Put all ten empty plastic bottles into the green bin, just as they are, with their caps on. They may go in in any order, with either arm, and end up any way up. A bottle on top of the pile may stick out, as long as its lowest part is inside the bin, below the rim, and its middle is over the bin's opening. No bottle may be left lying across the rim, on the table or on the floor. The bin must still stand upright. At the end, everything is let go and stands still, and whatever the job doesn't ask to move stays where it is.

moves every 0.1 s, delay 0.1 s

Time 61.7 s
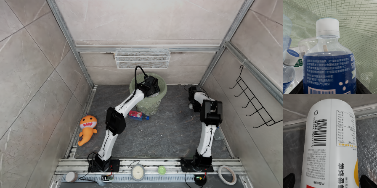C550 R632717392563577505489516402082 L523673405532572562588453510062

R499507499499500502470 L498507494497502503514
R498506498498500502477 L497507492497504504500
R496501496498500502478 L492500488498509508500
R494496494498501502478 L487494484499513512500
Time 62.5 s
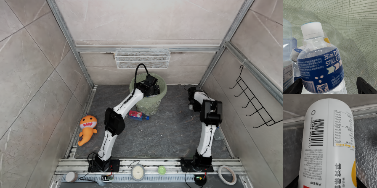C550 R631715388563578499487509401065 L520669400530575559595471489077

R480436500506500501490 L449432449505512505500
R485447503507499501490 L447453446496503498500
R492468501505500501490 L459478457493499497500
R496482500503500501490 L471494470493498498500
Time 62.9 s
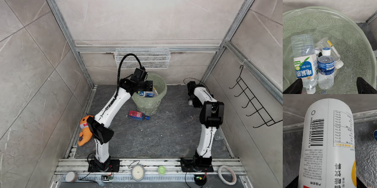C550 R625699389563578503488513402065 L505642389535568565594476475077

R497488500 L485506481493499499500
R497487502504500501490 L493511487493500500500
R497487503504500501490 L495510489493500499500
R497487503504500501490 L495507490494500499500
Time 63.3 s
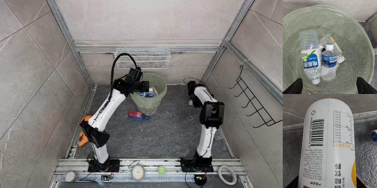C550 R625698388563578502488512401065 L500641385535568564594475476077

R497488503504500500490 L495507490495500499500
R497490503504500500490 L495507490495499499500
R498494502 L495505491496499500500
R499498501 L497499493
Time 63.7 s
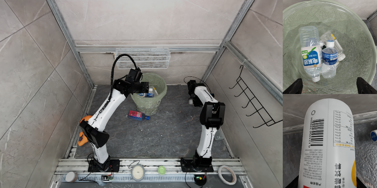C550 R625695389563578504488515402065 L500643384534571562594474478077

L498497496
L499497498
hold
hold
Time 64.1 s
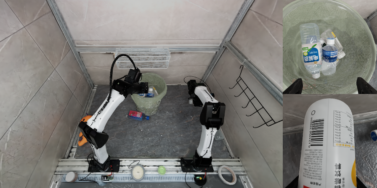C550 R624695389563578505488515402065 L499642382534571561594473478077

hold
hold
R493492503502496502490 L489500496500499504512
R486483505503492503490 L478500491500498508512
R473460507508485504490 L464498479496495506507
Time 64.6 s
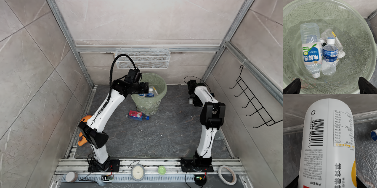C550 R624694389562578506489516402065 L498642382534572561594473479085

R462442508512480504490 L453497469492491503500
R452429508515475503490 L447504464484484495500
R447428506515472503490 L447513462478478487500
R443435505514469502490 L455526467472473483500
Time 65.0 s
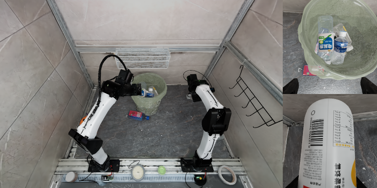C550 R612674392556577530506532405065 L483640373528576559596472491089

R439439506514466501490 L464534472469472480500
R434442507515464499490 L475539480469471480500
R429443508516463498490 L480542484468470480500
R425446508516462496490 L487541489469470480500
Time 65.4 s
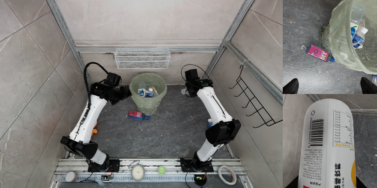C550 R593652392540570559535548420065 L469648366526585545586458530089

R423449508516461495490 L491540493470469480500
R419453509517461494490 L497543499469470481500
R415452509518460494490 L501548504468470482500
R411455510519461494490 L506552509467470483500
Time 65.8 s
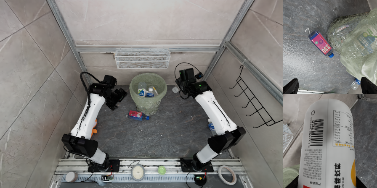C550 R568638392515560579563556446065 L465658365531590531562456565089

R408459510520462494490 L508554510466470484500
R406473513518465493490 L510551511469473486500
R404488517516467492490 L509548511472476489500
R412506521512472492490 L507538507479483493500
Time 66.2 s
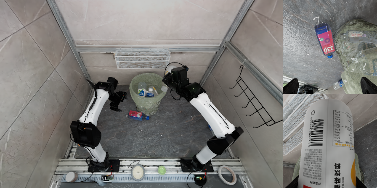C550 R541627392487546588580557482065 L466672368537592513535473590089

R422519521508477492490 L504528504485489496500
R447519518505486495490 L502518500491495499500
R467512515503492498490 L500513498494499500500
R482502511504496500490 L500512498495500500500
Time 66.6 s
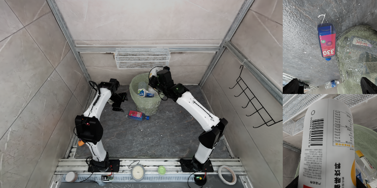C550 R520636396473547584586550500065 L467678370540592507524482595089

R489495510505497502490 L500512498495500500500
R490495509505497502490 L500512498495500500500
R490496508504497501490 L500512497495500501500
R490498508503497501490 L500511497495500500500
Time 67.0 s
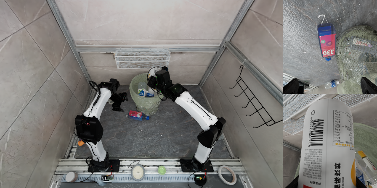C550 R519636397472546584586550501065 L467679370539592507524483595089

R490498508503497501490 L500508497496500500500
R491499507503498501490 L500504498
R493500505 L500501498
R496500503 L500500498
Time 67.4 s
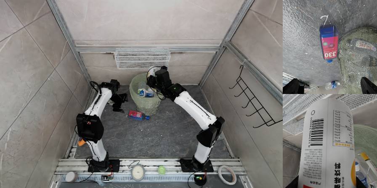C550 R517635398471544585586551503065 L467681370539592504524486596089

R498500501 L500500498
hold
hold
hold
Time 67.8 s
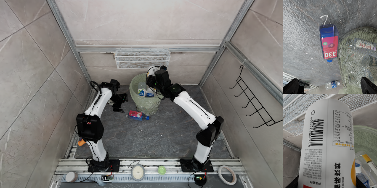C550 R516635399470543585586551504065 L468681370540592504524486596089

hold
R499512502496500496490 L509520511504498500495
R499524504493499492490 L518540522508496499495
R495543510489499487490 L526556520507497499500
R494560514485500484490 L531556519508498499500
R494564514483501484490 L527551519508499499500
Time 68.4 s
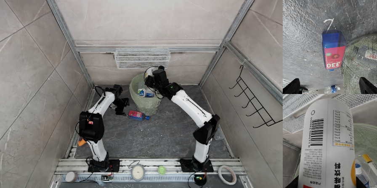C550 R514640402471548583588547503065 L471695369540592501522489597085

R497563511483502486490 L521548518508499500500
R504551502485503488490 L516543519508499500500
R509539496488504491490 L514541518507499500500
R510523493491504494490 L512533515506500500500
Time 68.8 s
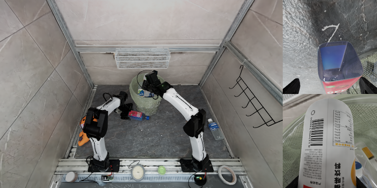C550 R510658406478563574593535498065 L477713369540591501522489597085

R509513494494504496490 L509526513505500501500
R507508496497503497517 L506515510504500501500
R506506498498503498517 L504508507504500501500
R506507498498502496514 L503503504503500502460
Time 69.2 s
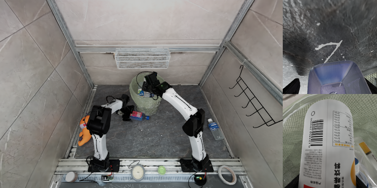C550 R511661405480566572594533496073 L479721371541591502522488597085

R507507497498501494500 L502502502502501502460
R508505496499495489500 L502500501501501502467
R509503495499490483500 L501499500501501502475
R512490490501481477500 L499495497500501502475
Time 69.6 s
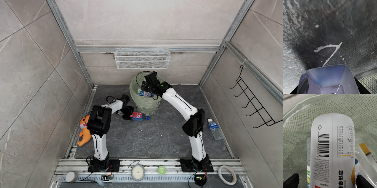C550 R511660405480566572595530499080 L479722371541591502522488597059

R514477485503474473500 L497490494499502503475
R521471469498473481500 L493475490498502503490
R526470454492475489500 L488460486498502503490
R534470443486484501500 L486442486501502502490
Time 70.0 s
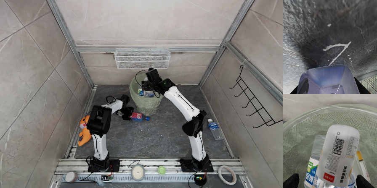C550 R511652401475567570597513523080 L478721368539592498523493597059

R539462439484493511500 L484430488505502501490
R533465451489498511500 L486435495507501500490
R525477465493500507500 L489447499508500500490
R514498480493501502500 L494469500505500500490
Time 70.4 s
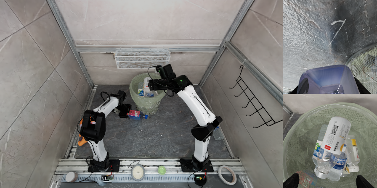C550 R521637389463568563593522531080 L474704365539592500523490597059

R509513489492501499500 L497482500504501501490
R507516492492501498500 L499487502504501501490
R507515493493501499500 L499487504505501500490
R507513494494502499500 L500487505505501500490
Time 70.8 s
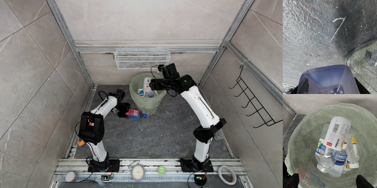C550 R521635386461568562592524531080 L473701364539592500522491597059

R508513494494502499500 L500486505505501500490
R508505495496502499500 L500487505505501500490
R506499495 L499489505505501500490
R504496496 L499494503503501501490
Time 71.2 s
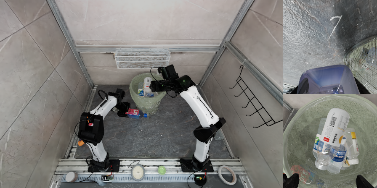C550 R523639386463572559593524529080 L473698365540592502523488597059

R502494497
R501493498
R500494499 L500502500
R500496500 L501502500
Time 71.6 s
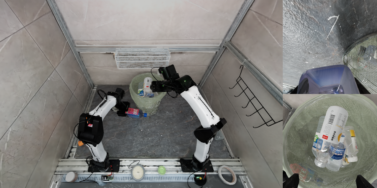C550 R523639385464573558593524528080 L473697365539592504523486596059

R499497501 L501502500
L501502500
L501502500
L501502500
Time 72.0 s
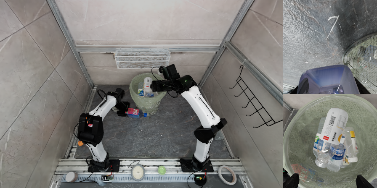C550 R523638385463572559593524528080 L473697365539592504523486596059

R499503501
R499503501
R499503501
R500503501
R500503501
R499503501
R512508494496500498476 L501492492500506497490
R524513488492501496476 L502482483500511495490
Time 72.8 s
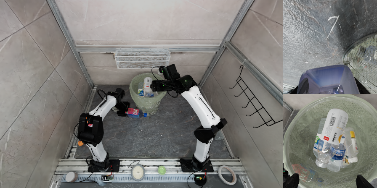C550 R524638385463572559593524528075 L473697365539592503524486596059

R551517481487505493487 L505461476503516489490
R571516475485508490500 L506442472506517483490
R586520473484512487500 L507425476511513479490
R591525472483513484500 L509417479514509476490
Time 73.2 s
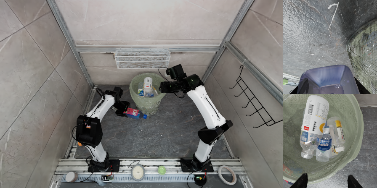C550 R539642382472580553596522518057 L473688361546589501534481592059

R588537475479513480500 L511417487516503477490
R586546478477512477500 L512418495518499478490
R583554479474510474500 L511421506521494483490
R582557479472508473500 L509423514523490487490
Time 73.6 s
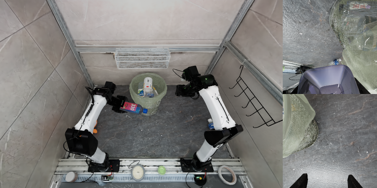C550 R567650376493591541600508499057 L475664359562577514531459586059

R581556480471505472500 L510426530525485492490
R580558482469504471500 L512429543527481495490
R579560483467501472500 L514436555530478501490
R579558484467500472500 L513443563532476504490
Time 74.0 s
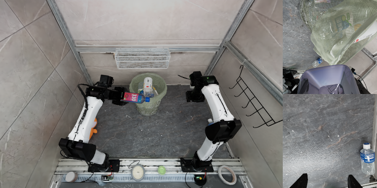C550 R592667372518597516598483490057 L478644367563567539517439577059

R579557484467498474500 L511457570534477513490
R579555484467498475500 L510469573535479521490
R571551484468497479500 L508480562530483525490
R564546484470496482500 L506484550527488526490
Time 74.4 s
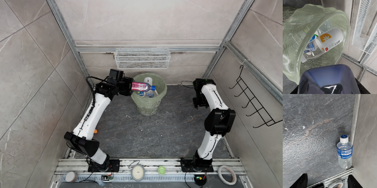C550 R615685370539591487591460495057 L486636384545561565518423561059

R542533484476497489500 L502485531520492518490
R525522485482498493500 L501485518514496510490
R512510487488498496500 L499483510510497503490
R506505488490498497500 L499483508509498500490
